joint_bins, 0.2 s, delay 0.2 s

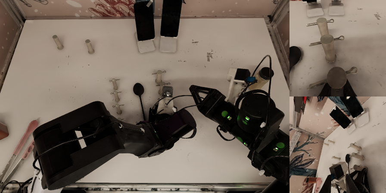R joints 35 57 22 19 0 58, 280 -107 191, 78 55 -30, 10 -58 -81, 24. L joints -62 121 57 18 -45 -37, 314 -36 25, 85 -10 -52, -11 -99 1, 19. Camera 9 30 700, 44 1 -90, 1 -100 -1

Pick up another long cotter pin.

128 128 128 128 128 128 70 128 128 128 128 128 128 92
